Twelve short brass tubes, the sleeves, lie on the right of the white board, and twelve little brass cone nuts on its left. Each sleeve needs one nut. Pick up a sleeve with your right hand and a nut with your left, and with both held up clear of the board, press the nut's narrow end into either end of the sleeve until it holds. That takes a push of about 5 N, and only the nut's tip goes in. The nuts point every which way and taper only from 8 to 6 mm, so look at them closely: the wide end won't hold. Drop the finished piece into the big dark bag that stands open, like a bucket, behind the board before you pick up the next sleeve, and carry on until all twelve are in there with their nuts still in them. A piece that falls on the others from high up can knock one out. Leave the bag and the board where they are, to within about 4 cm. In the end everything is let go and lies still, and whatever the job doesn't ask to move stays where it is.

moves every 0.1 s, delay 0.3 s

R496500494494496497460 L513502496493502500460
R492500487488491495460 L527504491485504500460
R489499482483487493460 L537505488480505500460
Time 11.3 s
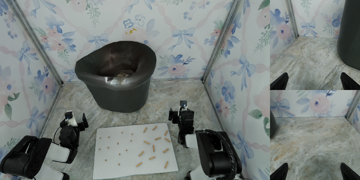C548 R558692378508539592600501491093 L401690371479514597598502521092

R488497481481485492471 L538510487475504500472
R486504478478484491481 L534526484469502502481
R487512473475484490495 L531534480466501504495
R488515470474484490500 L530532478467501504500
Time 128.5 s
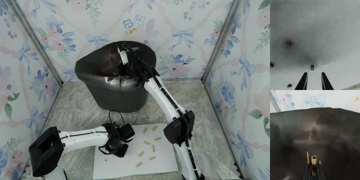C548 R476627412452543576586506551006 L467713321502600501592498460024

R497517511499501497494
R498512510
R499510508
R500510507499501497494
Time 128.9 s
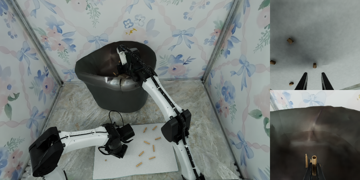C548 R474630415453543577586506550006 L466713320500600501592500460024

R499510508
R500511508499501497494
R501513505498501497494
R502512504498501497494
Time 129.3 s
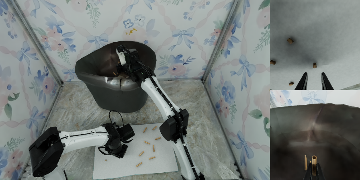C548 R473632417453543577586505550006 L466713320500600501592500460024

R502508503
R502506503
R502506503
R502507503
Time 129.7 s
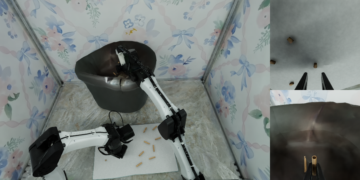C548 R472633418453545576586505550006 L465714320500600500592500460024

R502506503
R502504502
R502502502
hold
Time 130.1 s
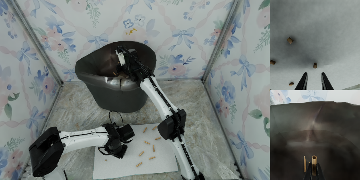C548 R472634418453545576586505550006 L465714320500600501592500460024

R501498501
hold
hold
hold
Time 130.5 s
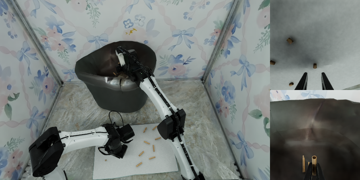C548 R473635418454546576587504550006 L466714320500600501592500460024

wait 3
R500501500500500500519
R500501500500500500519
R500501500500500500515
hold
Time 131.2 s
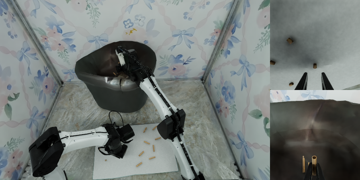C548 R473635418454546576587504550008 L466714320500600501592500460024

hold
R500497499
R503481494504500502500
R507465489507500504500
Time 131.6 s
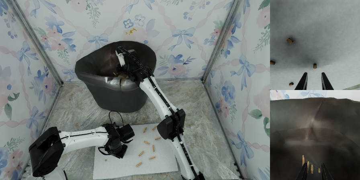C548 R472636418455547576587504550024 L466714320500600501592500460024

R510446483510500506500
R510440485512500507500
R512434480512500507500
R515441476510500506500
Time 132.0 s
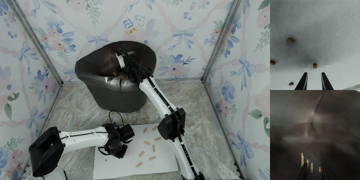C548 R473639418455549575587504550024 L466714320500600501592500460024

R516447472507500504500
R513457478506500504500
R516460473504500503500
R520469468501501501500
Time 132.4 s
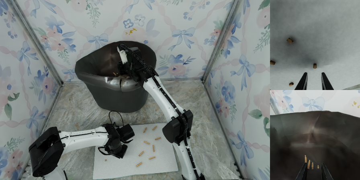C548 R476625413453540579587504550024 L466714320500600501592500460024

R522471463
R526470458498501499500
R527472455497500499500
R527479456495500498500
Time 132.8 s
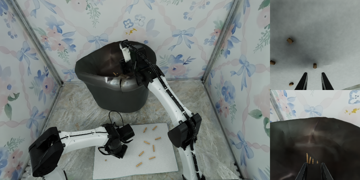C548 R480617406453537580587504550024 L466714320500600501592500460024

R527490455493501496500
R528496455491501495500
R527500456490501495500
R528505455488503496500
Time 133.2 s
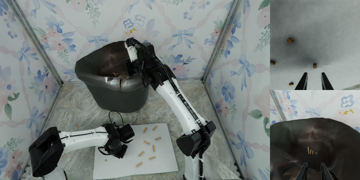C548 R487609395453539579587503549024 L466714320500600501592500460024

R529511455487506497500
R529515456487507498500
R526519457486510500500
R524522459486512502500
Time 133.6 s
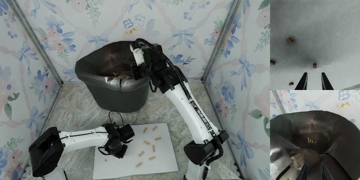C548 R495608384456547577588503548024 L466714320500600501592500460024

R521522464486513502500
R522526467486515503500
R522528469486517504500
R519525473488515504500
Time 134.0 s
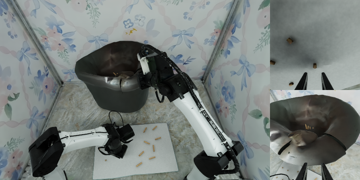C548 R502614373464557573592508539024 L466714320500600501592500460024

R518524474488517505500
R519526475488519506500
R516522478490516504500
R517525478489517505500
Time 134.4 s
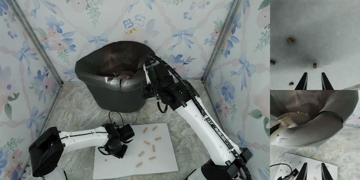C548 R507623365472566570596514525024 L466714320500600501592500460024

R517527478489519505500
R515522480491516504500
R515524479490517504500
R516527479490520505500
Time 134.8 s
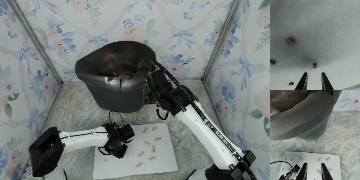C548 R510632361480573565598519508024 L466714320500600501592500460024

R518535476487522506500
R519538475486524506500
R518538476486525506500
R518538477486525506500
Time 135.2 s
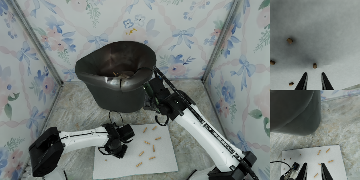C548 R514642356487579560597523490024 L466714320500600501592500460024

R517538477486525506500
R517538478486525506500
R516538480485525507500
R514539481485525507500
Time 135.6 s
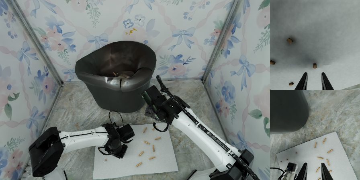C548 R518656351495587549591524466024 L466714320500600501592500460024

R512541483485525507500 L500504500500501500500
R510543485484525506500 L500509499
R507545489483525506500 L501513500
R505544492483525506500 L502515501
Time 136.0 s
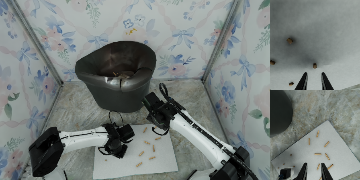C548 R522668347500593538579523443024 L466714320500600501592500460024

R504544493483524507500 L503512501
R503544492484524507500 L502511501
R503544492484524507500 L501509501
R502541492485522506500 L500509500
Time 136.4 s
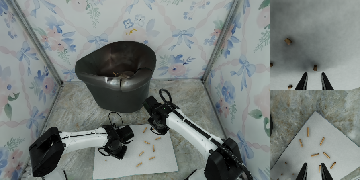C548 R524683345502597523562517424024 L465716320501600501592499460024

R501532492487517504500 L500508500
R501526492490513503500 L499508499499501502500
R501522492492510502500 L499507499
R503521491492508501500 L500504500
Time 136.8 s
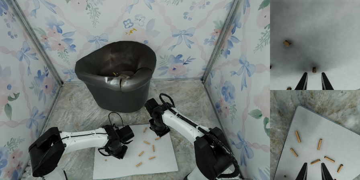C548 R525696345499599510544509411024 L466716320502600502592499460024

R504519491492507500500
R504516490493506500500
R504513490493505500500
R505512490493505499500
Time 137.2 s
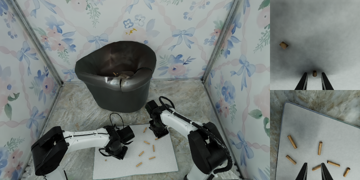C548 R524703345497600506536507407024 L466718320501600501592500460024

R505512490493504499500
R506513489493504499500
R506511488493504499500
R506508489493503498500
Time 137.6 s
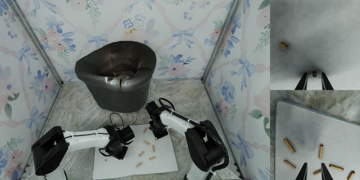C548 R524707346495600505532506406024 L466718320500600501592500460024

R506505489494503498500
R506504488494502498500
R506503488494502498500
R506503488494502498500
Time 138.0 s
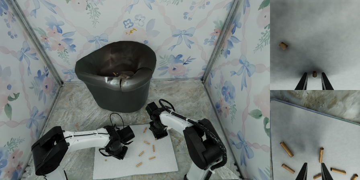C548 R524709346494600504531505405024 L466718320500600501592500460024

R506502488494502498500
R506502490495501498500
R504502492496501498500
R502501495
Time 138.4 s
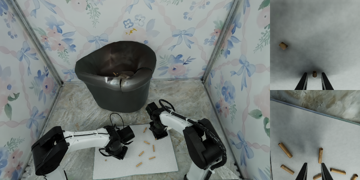C548 R524709345494600503530504405024 L466718320500600501592500460024

R501501498
hold
hold
hold
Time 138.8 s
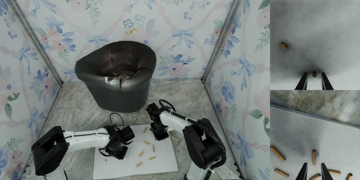C548 R526710343496600498528499404024 L466718320500600501592500460024

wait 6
R500503501
R500506501
R500508501
R500509501
R499509502
R499510503
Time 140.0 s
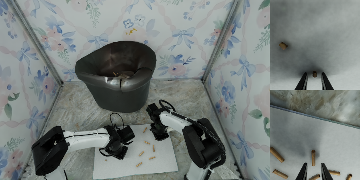C548 R526711343497600498528499404024 L466718320500600501592500460024

R499507503
R499505502
R499501502
hold
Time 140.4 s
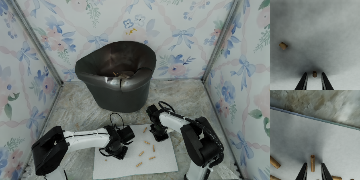C548 R526714342497600497528498404024 L466718320500600501592500460024

hold
hold
R500500501501500500475 L500500500500500500482
R500500501501500500475 L500500500500500500482
